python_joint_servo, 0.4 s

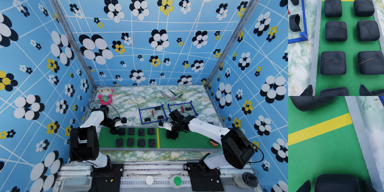R joints 34 85 47 -37 -12 -35, 224 -114 54, 10 32 -94, 94 -35 -2, 68. L joints 6 89 54 -62 44 100, 237 211 103, -4 -70 -72, -100 3 3, 63. Camera -112 64 893, 63 0 -77, -1 -100 -1
right.servo_j([0.599, 1.482, 0.818, -0.638, -0.208, -0.606])
right.gripper.move(0.068)
left.servo_j([0.108, 1.554, 0.948, -1.089, 0.774, 1.737])
left.gripper.move(0.063)

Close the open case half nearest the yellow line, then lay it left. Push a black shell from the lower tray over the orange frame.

right.servo_j([0.592, 1.454, 0.993, -0.848, -0.200, -0.634])
left.servo_j([-0.114, 1.571, 0.997, -0.976, 0.793, 1.536])
